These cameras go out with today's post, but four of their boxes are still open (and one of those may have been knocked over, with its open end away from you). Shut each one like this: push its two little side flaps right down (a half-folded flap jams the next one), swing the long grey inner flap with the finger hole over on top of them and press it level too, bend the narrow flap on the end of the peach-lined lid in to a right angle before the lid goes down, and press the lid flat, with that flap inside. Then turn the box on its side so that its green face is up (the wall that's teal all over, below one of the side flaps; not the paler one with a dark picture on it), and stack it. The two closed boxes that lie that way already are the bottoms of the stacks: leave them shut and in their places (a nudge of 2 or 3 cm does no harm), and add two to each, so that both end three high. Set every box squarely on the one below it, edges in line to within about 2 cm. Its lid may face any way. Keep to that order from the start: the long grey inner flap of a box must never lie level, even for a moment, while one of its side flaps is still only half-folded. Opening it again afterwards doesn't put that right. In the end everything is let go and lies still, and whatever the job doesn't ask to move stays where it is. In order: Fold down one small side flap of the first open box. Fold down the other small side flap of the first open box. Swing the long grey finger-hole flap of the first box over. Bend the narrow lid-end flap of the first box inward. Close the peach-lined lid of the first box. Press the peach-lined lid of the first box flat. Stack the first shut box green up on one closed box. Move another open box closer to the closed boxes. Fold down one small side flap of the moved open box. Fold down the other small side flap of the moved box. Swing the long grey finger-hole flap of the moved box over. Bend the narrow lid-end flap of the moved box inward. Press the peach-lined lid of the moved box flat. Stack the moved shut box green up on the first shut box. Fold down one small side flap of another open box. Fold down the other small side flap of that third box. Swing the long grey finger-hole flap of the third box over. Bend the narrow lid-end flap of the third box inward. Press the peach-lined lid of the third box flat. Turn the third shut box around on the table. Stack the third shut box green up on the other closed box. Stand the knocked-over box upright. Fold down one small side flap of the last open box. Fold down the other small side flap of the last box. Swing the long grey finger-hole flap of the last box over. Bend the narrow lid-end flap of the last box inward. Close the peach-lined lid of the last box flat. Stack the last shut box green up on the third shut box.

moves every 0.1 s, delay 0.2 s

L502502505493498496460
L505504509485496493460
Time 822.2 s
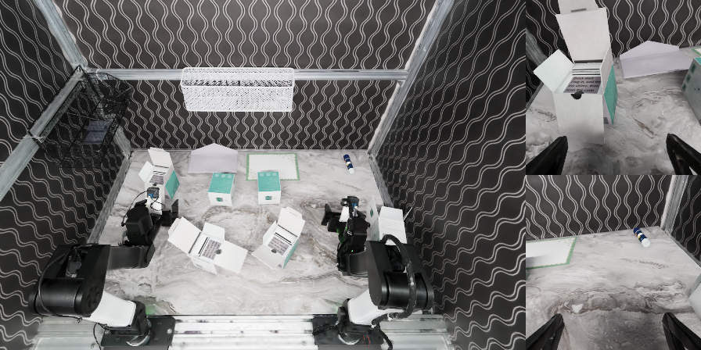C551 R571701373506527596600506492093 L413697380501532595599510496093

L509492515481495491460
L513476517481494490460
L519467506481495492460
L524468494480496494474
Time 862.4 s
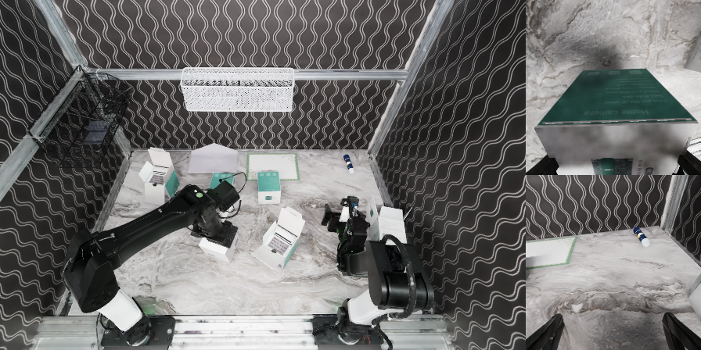C551 R571701373506527596600506492093 L468693341509599514594496465081

L541406571559500465500
L534398568560498466500
L528389565561496465500
L517391563561492467500
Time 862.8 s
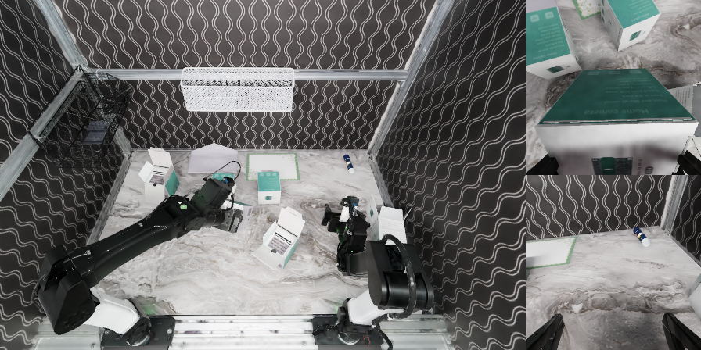C551 R571701373506527596600506492093 L476682357531579552591490460081

L506393561560489469500
L490399558559485472500
L479404556558481474500
L468421553554478478500
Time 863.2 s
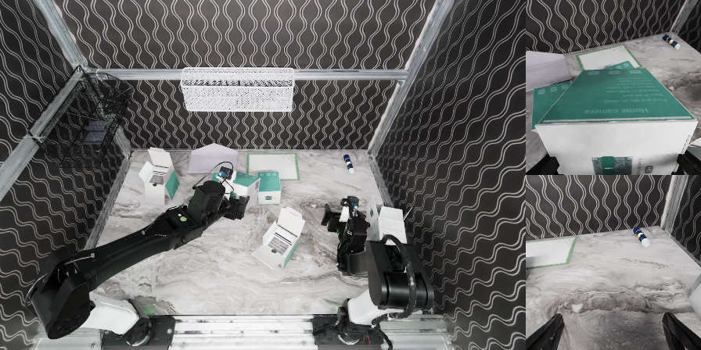C551 R571701373506527596600506492093 L481671371540547578591490460081

L459436549551476481500
L453449544546475484500
L449456539543476485500
L455457531538480486500
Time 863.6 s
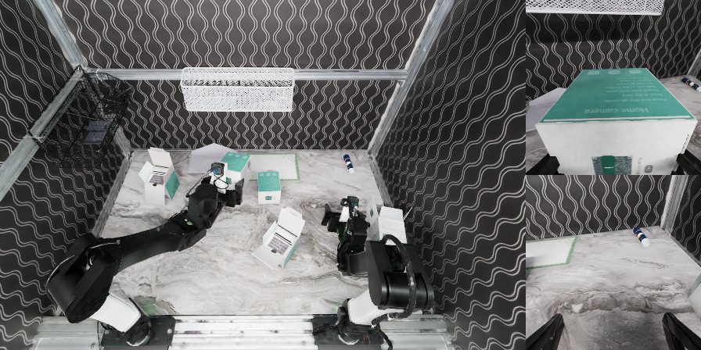C551 R571701373506527596600506492093 L474669384529519594596494472081

L462457523534484487500
L477457512529491487500
L489461504526496488500
L495467500522499489500
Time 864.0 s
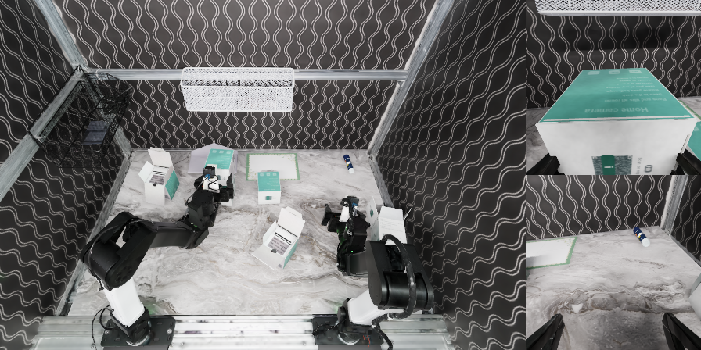C551 R571701373506527596600506492093 L463678395511505599599498490081

L496475499519499491500
L497481500516499493500
L498484501514500494500
L499492501509500497500
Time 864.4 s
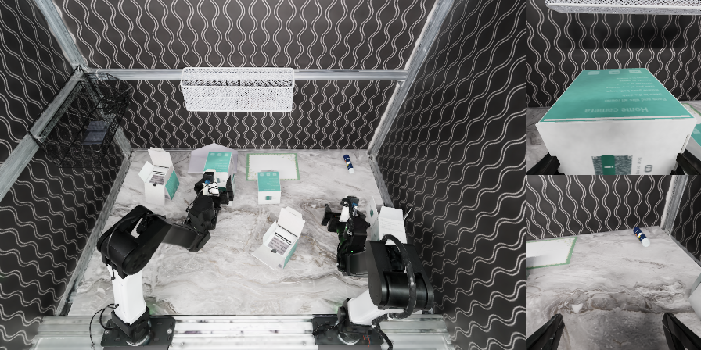C551 R571701373506527596600506492093 L461684396509501600600497491081

L499498501505500500500
L499497501504500500500
L498505500502500501500
L498504500
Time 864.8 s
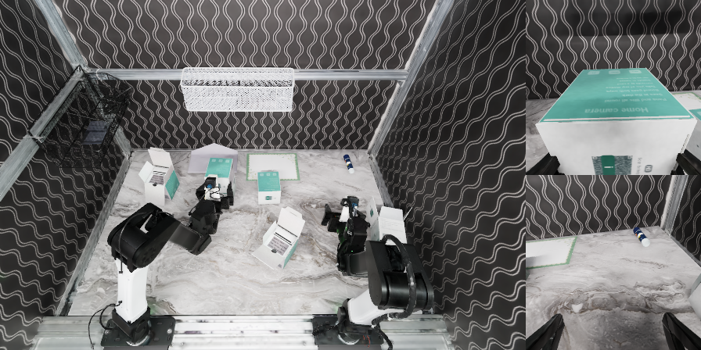C551 R571701373506527596600506492093 L461691396508504600600499492081

L498503500
L499502501
L499502501
L499502501
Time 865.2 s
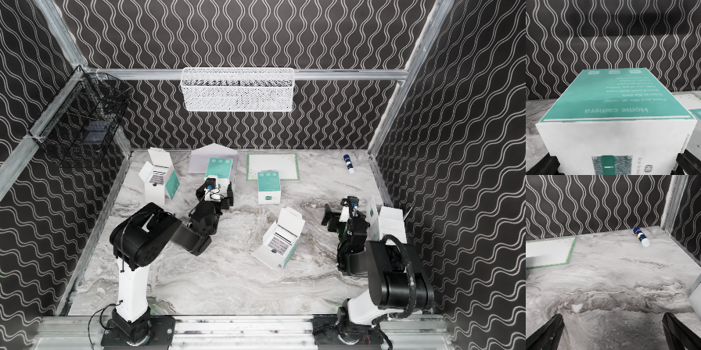C551 R571701373506527596600506492093 L461691395508503600600499492081

L499502501
L499502501
hold
hold
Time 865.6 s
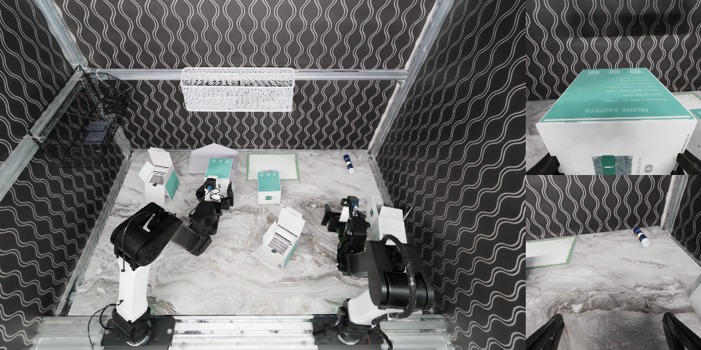C551 R571701373506527596600506492093 L461691395508502600600499492082

hold
hold
hold
L499500500499500501514
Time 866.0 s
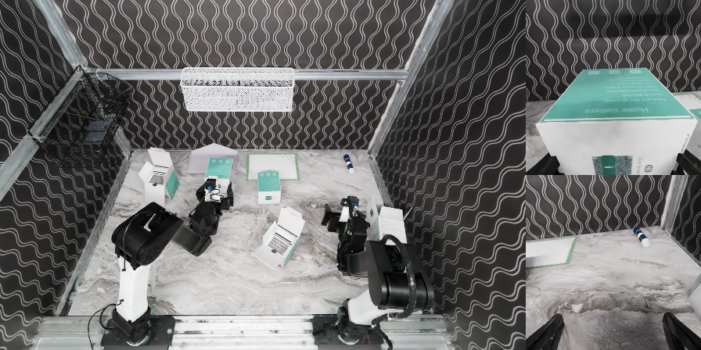C551 R571701373506527596600506492093 L461691396508502600600500492082

L499499500499500501512
L499498500499500500508
L501493500
L501489500503501498500
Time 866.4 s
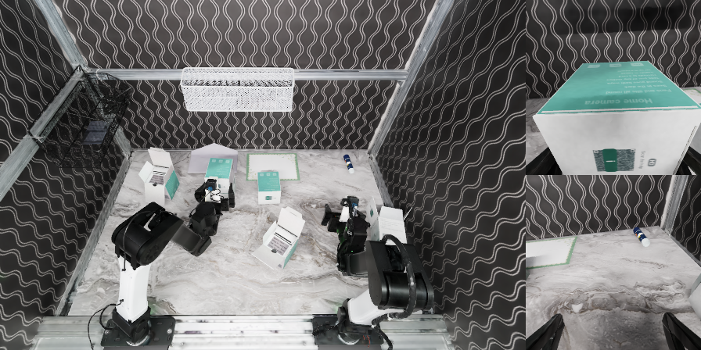C551 R571701373506527596600506492093 L461693395508505600600501492092

L501488500504501498500
L501487500504501498500
L501487501504500497500
L501487500504500497500
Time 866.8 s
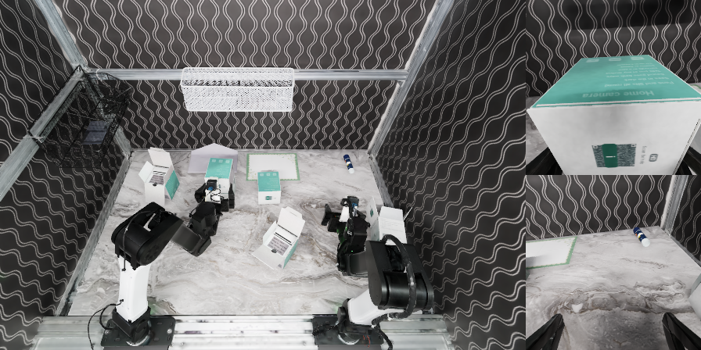C551 R571701373506527596600506492093 L461694395508506599600502491092

L501487500504500498500
L501488501504500498500
L501489501503500498500
L501491500
L501493500
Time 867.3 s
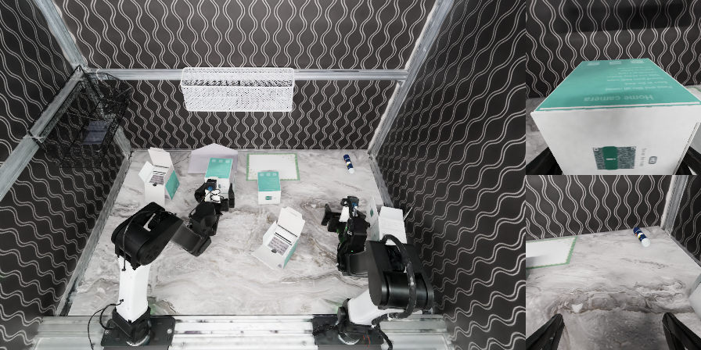C551 R571701373506527596600506492093 L461693395509505600600501491092

L501494500
L501494500
L501495500
L501497500
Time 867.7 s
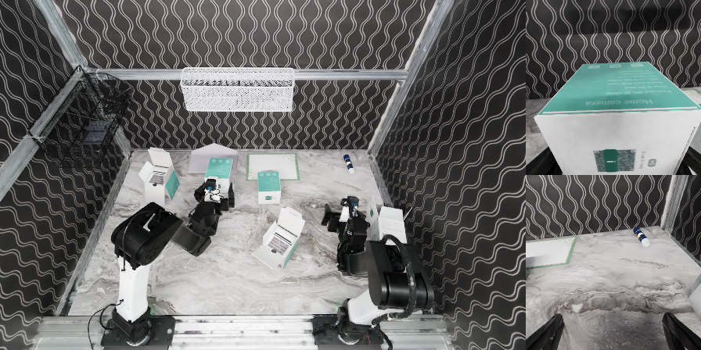C551 R571701373506527596600506492093 L461693395509504600600501491092

hold
hold
hold
L501496501
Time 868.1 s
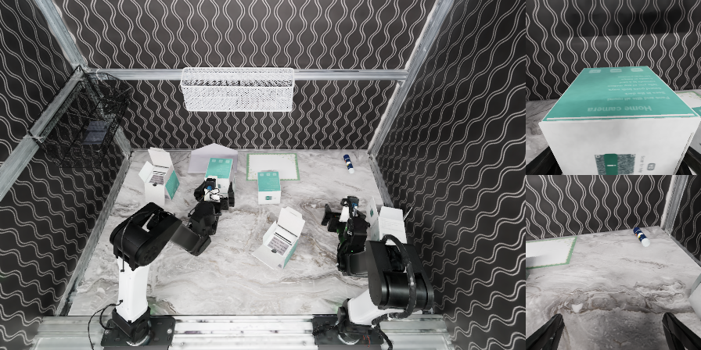C551 R571701373506527596600506492093 L461691395509503600600500491092

L500492501
L501482501
L501475501
L501468501
L501465501
L501468502497500502500
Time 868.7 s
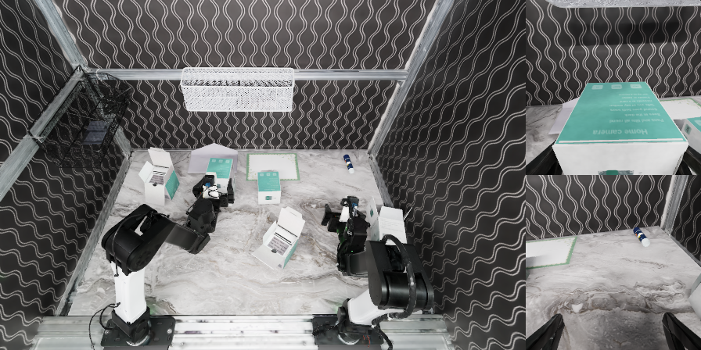C551 R571701373506527596600506492093 L461684395509501600600499491092

L501473502496500503500
L502490502495500503500
L502503502494500504500
L502512502494500504500
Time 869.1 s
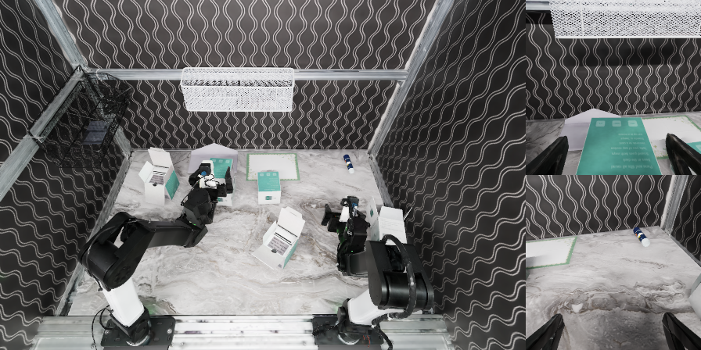C551 R571701373506527596600506492093 L461669395509497600600497491092

L502512502495500503500
L502508502497500502500
L501506502497500502500
L501504502
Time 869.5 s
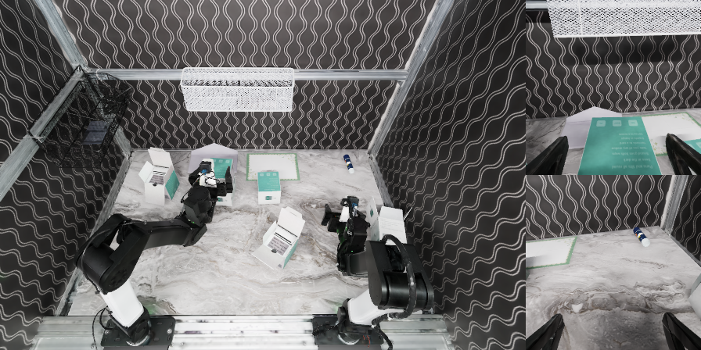C551 R571701373506527596600506492093 L461670395509501600600499491092

L501503501
L501502501
hold
hold
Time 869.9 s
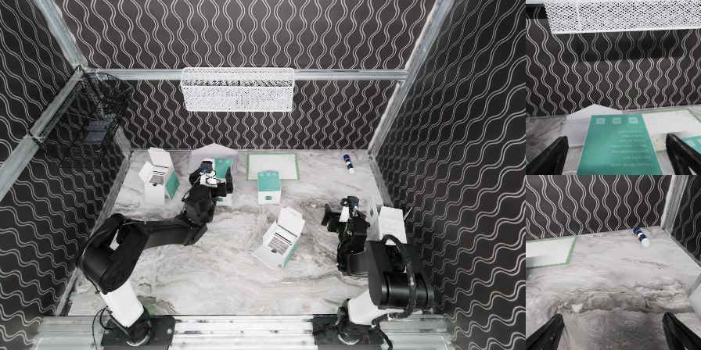C551 R571701373506527596600506492093 L461671396508503600600500492092

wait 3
L492496496500506498500
L483491492499512496500
L461495488496514497500
L445500484494514498500
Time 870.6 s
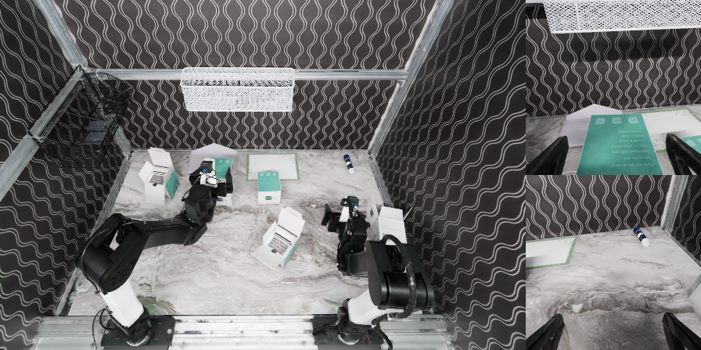C551 R571701373506527596600506492093 L460670396510503599599500490092

L438518484490512502500
L440536484486512506500
L444555484482511508500
L447566483479511509500
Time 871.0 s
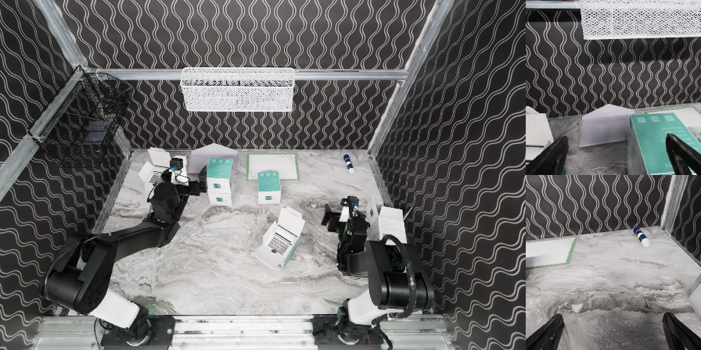C551 R571701373506527596600506492093 L439667394515506599599499485092

L449570481478510507500
L451570480478510505500
L453567480479509503500
L456565478480508500500
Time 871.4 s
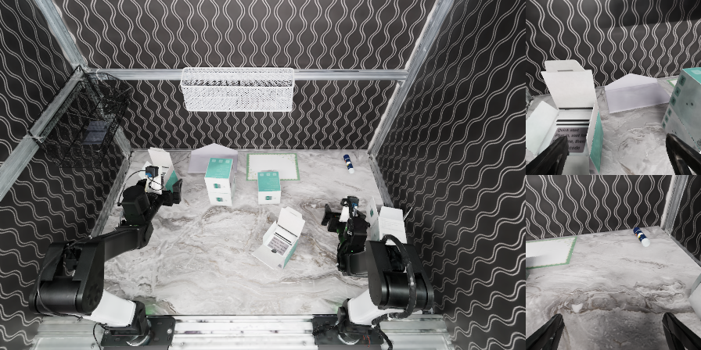C551 R571701373506527596600506492093 L416682391515524596599503483092

L465552480485505499500
L471538485490503498500
L487526497494503498500
L497519507497502498500
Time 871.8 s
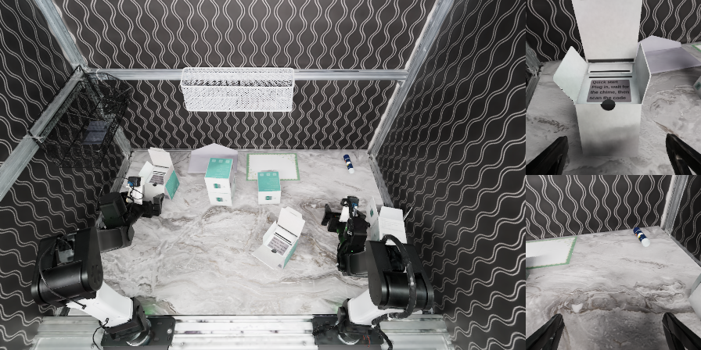C551 R571701373506527596600506492093 L398698387514540590599501484092

L505515510498503498500
L507514509498503498500
L507509505
L506505503
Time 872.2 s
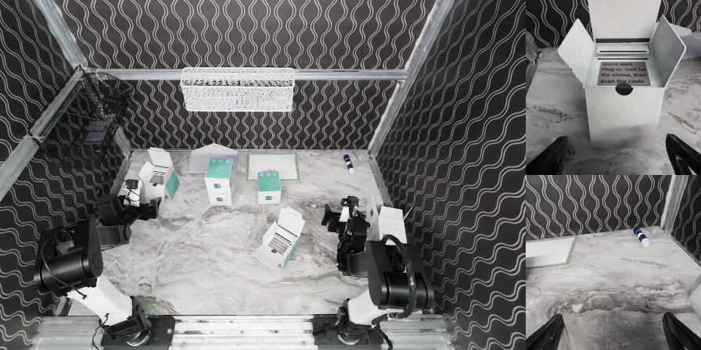C551 R571701373506527596600506492093 L394704388515545588599499484092

L504503501
L503502501
L503502501
L503502501
L503502501
L503501500
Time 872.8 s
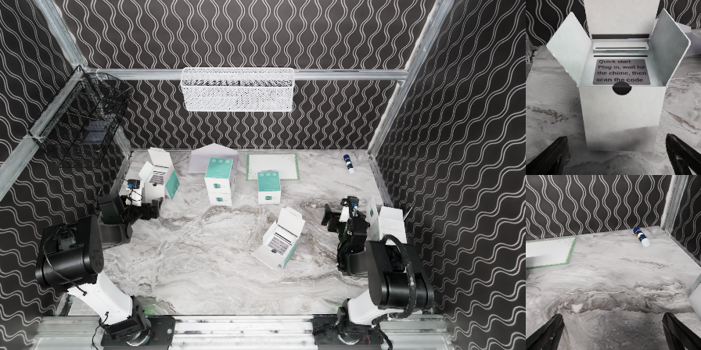C551 R571701373506527596600506492093 L395706389516546588599499483092

L503500500
L503500500
L502501499
hold
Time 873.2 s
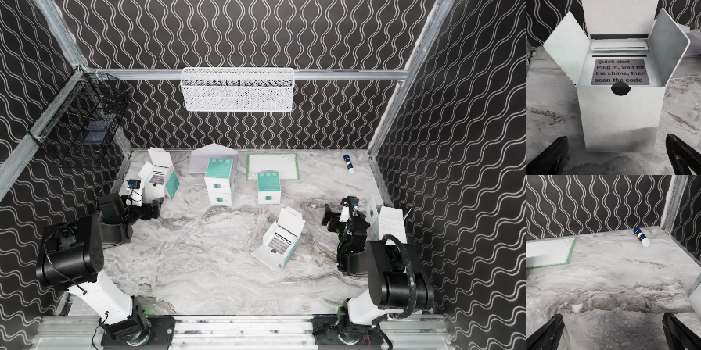C551 R571701373506527596600506492093 L395706389517545588598499482092

L500502499
L500502499
L500502499
L500502499
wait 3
L501501502501501501500
L502501505501503501500
L503503510501503501500
L503501514502502501500
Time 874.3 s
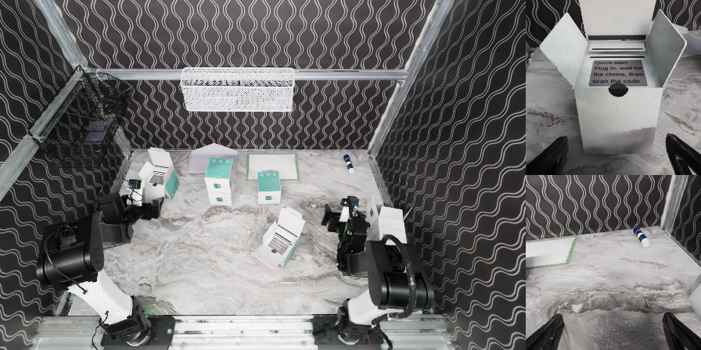C551 R571701373506527596600506492093 L396706389517545588598498481092

L502497513503502501500
L501495512503501501500
L500495512503501502500
L501496513503500501500
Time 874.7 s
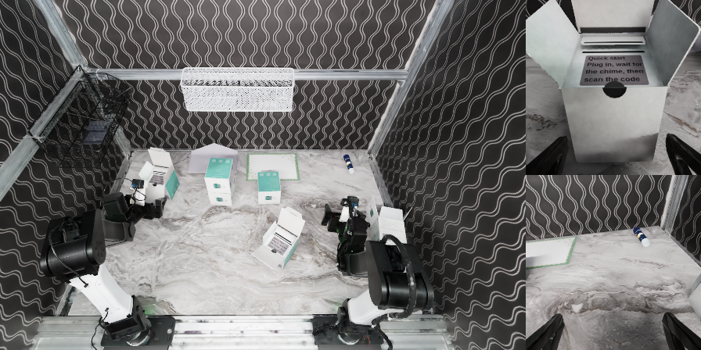C551 R571701373506527596600506492093 L397709392519546587598497480092

L501497511
L500497510
L498497511
L497496512
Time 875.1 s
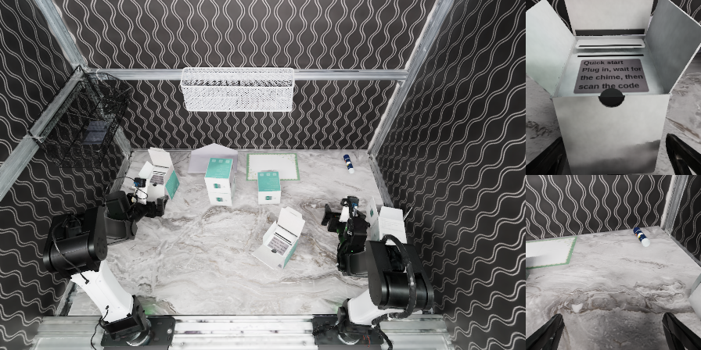C551 R571701373506527596600506492093 L398710394521545587598497478092

L497496510
L496495507
L496495505
L496495505
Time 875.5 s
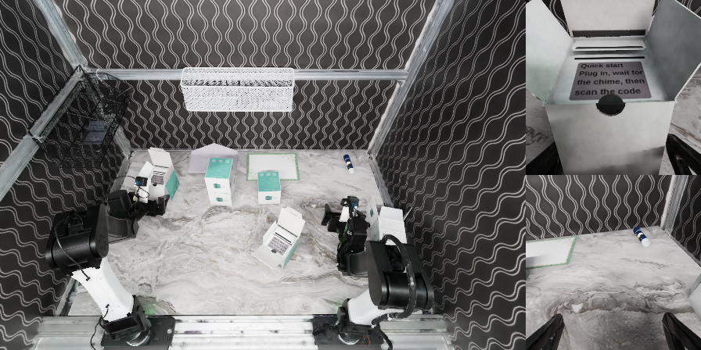C551 R571701373506527596600506492093 L399711396521545587597497478092

L496495505
L496495505
L497495504
L498497503
hold
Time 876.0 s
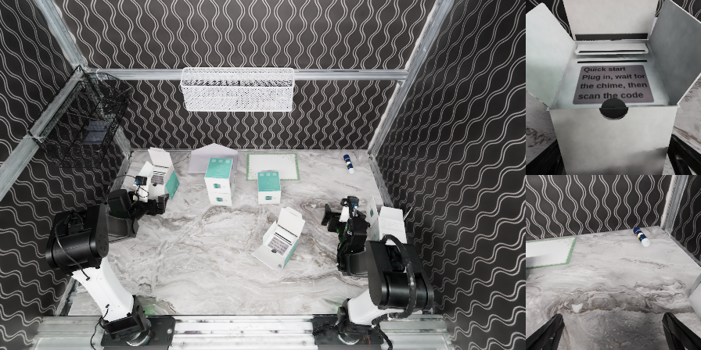C551 R571701373506527596600506492093 L398710396520544588598498479092

hold
hold
hold
L500500501
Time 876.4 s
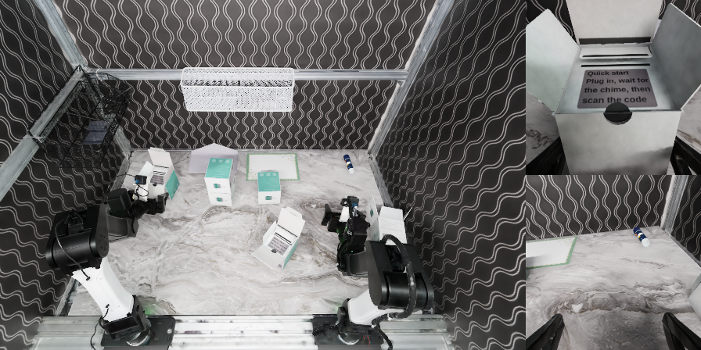C551 R571701373506527596600506492093 L398709397519544588598499479092

L500501502
L501502504
L501503504
L502503505
L501503506
L501503508
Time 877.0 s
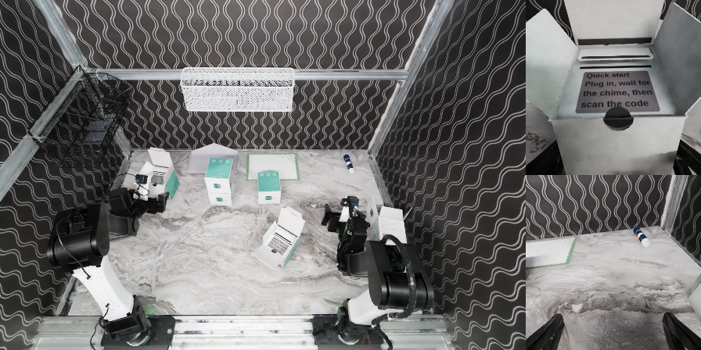C551 R571701373506527596600506492093 L398710398519544588598499479092

L501504508
L501503506
L501504506
L501503506
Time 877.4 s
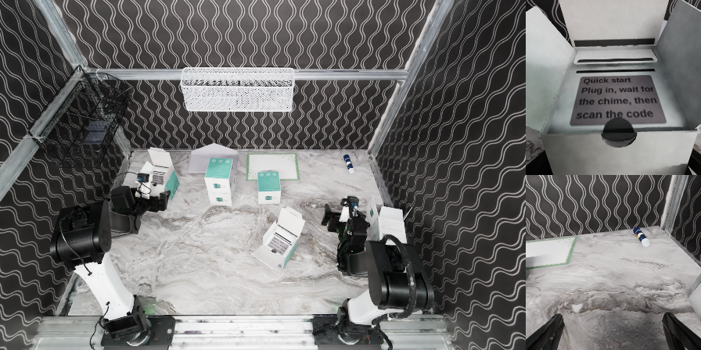C551 R571701373506527596600506492093 L399711401519544588598499479092

L501503507
L501503505
L500503504
L500502503
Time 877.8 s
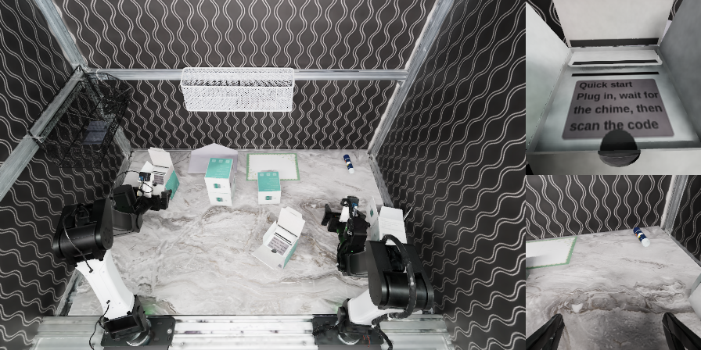C551 R571701373506527596600506492093 L399712403519544588598499479092

hold
hold
hold
hold
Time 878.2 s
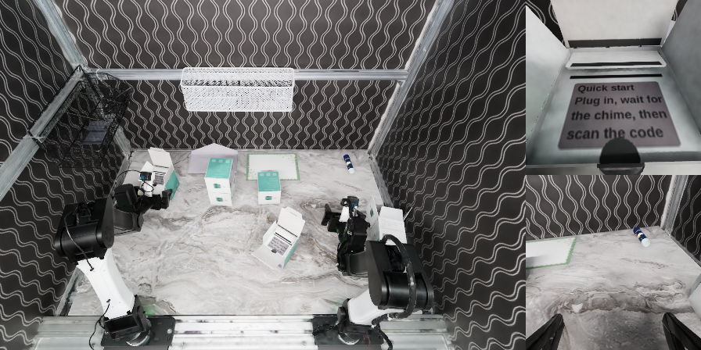C551 R571701373506527596600506492093 L399712404519544588598499479092

hold
L500499500500500501495
L500497500500501501495
L500478505507502502490
L501459511513503503490
L501444512515503503490
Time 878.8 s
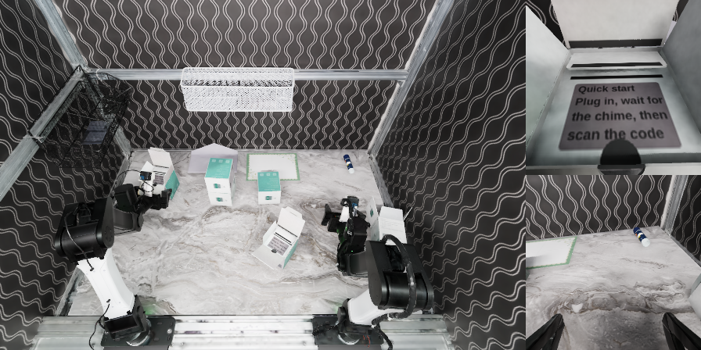C551 R571701373506527596600506492093 L399712404519543588598499479087

L502429515518504503490
L498423513516501503490
L495422510513498502490
L500433498509489501495
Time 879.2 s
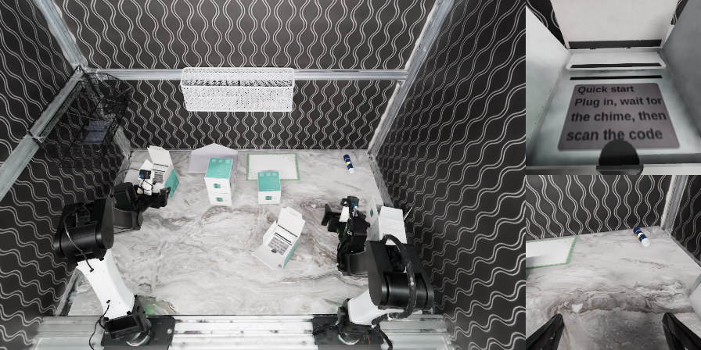C551 R571701373506527596600506492093 L399709405519542589598500479080

L504447487505480500495
L516458475502475497495
L523466465501472494505
L522472459501471492500
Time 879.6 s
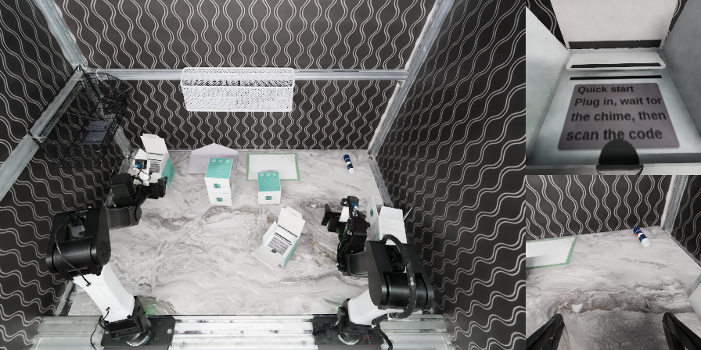C551 R571701373506527596600506492093 L401695405510538592599502489080

L518474457502470491500
L514478453503470492500
L512482450504470493500
L512487447505473495500
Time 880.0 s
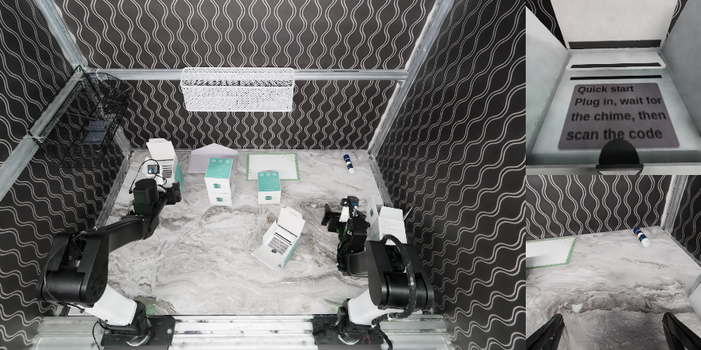C551 R571701373506527596600506492093 L415691392494544590600496508080

L512490446505475496500
L515492448506478497500
L518493450508481499500
L526494455509486500500
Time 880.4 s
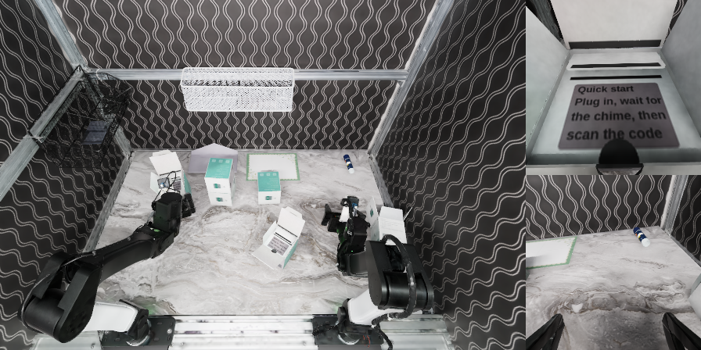C551 R571701373506527596600506492093 L427691377482545587597492524080

L531495459509490502500
L535496466508494502500
L537498472507497503500
L534497482507498503500
